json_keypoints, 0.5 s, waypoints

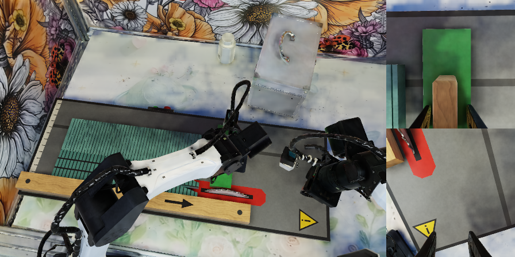R 197 -215 137, 13 25 -96, 89 -45 0, 37. L 295 -24 73, 42 -5 -91, -14 -99 -1, 41. Camera -37 37 896, 45 3 -89, 3 -100 -2
{"right": {"points": [181.7, -244.8, 252.4, 171.4, -202.4, 137.0, 222.4, -227.9, 137.2]}, "left": {"points": [244.8, -18.7, 182.1, 291.2, -54.5, 73.1, 299.6, 6.2, 73.8]}}

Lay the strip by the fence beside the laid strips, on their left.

{"right": {"points": [181.8, -244.9, 252.4, 171.6, -202.6, 137.1, 222.3, -227.8, 137.2]}, "left": {"points": [247.8, -17.0, 186.8, 295.9, -33.2, 77.6, 298.5, -13.4, 77.7]}}
